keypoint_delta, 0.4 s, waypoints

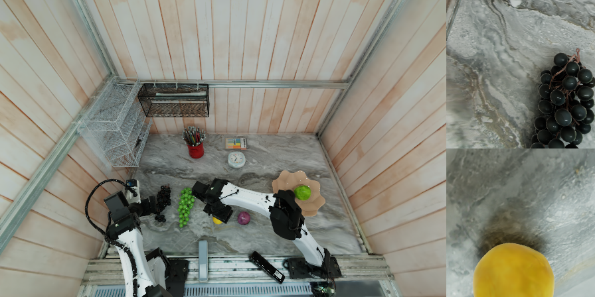R -19 854 293, 2 100 -2, 87 -3 -50, 72. L -343 759 323, -12 71 70, 98 -1 18, 91. Camera 910, 0 78 63, 100 0 0

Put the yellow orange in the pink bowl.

R499537501497499503497502503 L500500500504500501496500499
